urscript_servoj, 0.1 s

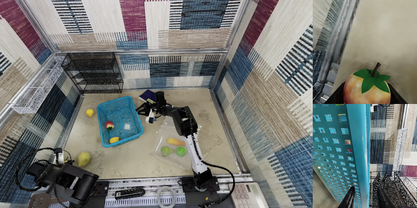R joints 22 140 97 17 -78 -116, 441 47 107, -19 98 -9, 1 9 100, 34. L joints 72 56 17 -24 22 53, 124 479 27, 47 28 -84, 27 -95 -16, 60. Camera -110 -75 883, 62 -1 -79, -4 -100 -2
servoj([0.3894, 2.4485, 1.6858, 0.3020, -1.3662, -2.0164]) # right
rq_move(161) # right
servoj([1.2561, 0.9846, 0.3020, -0.4177, 0.3880, 0.9239]) # left
rq_move(89) # left

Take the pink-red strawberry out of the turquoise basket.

rq_move(162) # right
servoj([1.2424, 0.9704, 0.2984, -0.3845, 0.4048, 0.8979]) # left
rq_move(54) # left
